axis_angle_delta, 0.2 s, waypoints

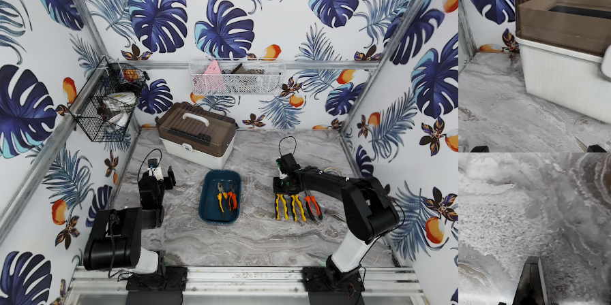R 345 -164 32, 33 10 -94, 0 -99 -11, 28. L 379 338 134, 97 9 -23, 10 -100 0, 63. Camera -134 61 882, 63 0 -78, 0 -100 1

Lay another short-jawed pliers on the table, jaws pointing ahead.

right position: -0.5 0.1 -1.0; rotation: 0.04 0.95 0.30 1.4; gripper: 0.0
left position: 0.0 0.0 0.0; rotation: -0.62 0.78 0.07 0.1; gripper: 6.4
